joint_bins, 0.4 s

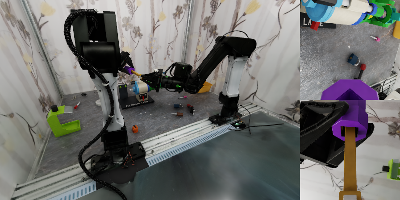R joints 66 96 38 67 9 82, 212 112 238, 53 83 14, 17 6 -98, 16. L joints -9 86 87 -69 41 -32, 301 148 255, 16 -67 -73, 17 -70 69, 35. Camera -328 326 430, 80 -37 -48, -42 -91 0

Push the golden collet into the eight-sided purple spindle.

128 128 128 129 128 128 0 126 127 137 127 131 127 0
